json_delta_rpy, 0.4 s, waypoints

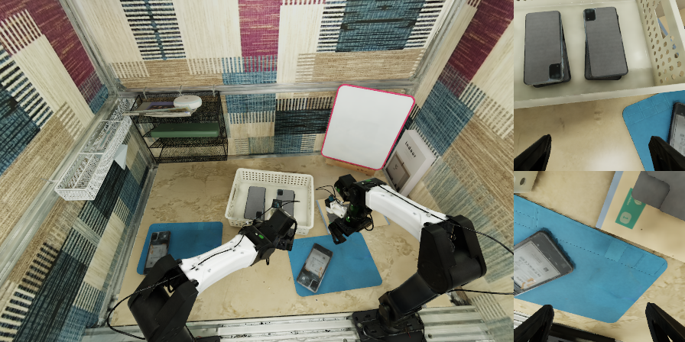R 258 -256 93, -7 1 -100, 39 -92 -3, 91. L 292 -7 122, 56 -26 -79, -39 -92 2, 91. Camera -72 88 879, 65 -7 -76, -14 -99 -2

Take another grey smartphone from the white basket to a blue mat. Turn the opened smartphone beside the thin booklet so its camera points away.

{"right": {"position": {"x": -36.1, "y": 64.4, "z": -11.3}, "rotation": {"roll": 0.1, "pitch": -2.8, "yaw": 56.0}, "grip": 1.00}, "left": {"position": {"x": 67.4, "y": 73.4, "z": 4.2}, "rotation": {"roll": 2.8, "pitch": 3.1, "yaw": 7.2}, "grip": 1.00}}
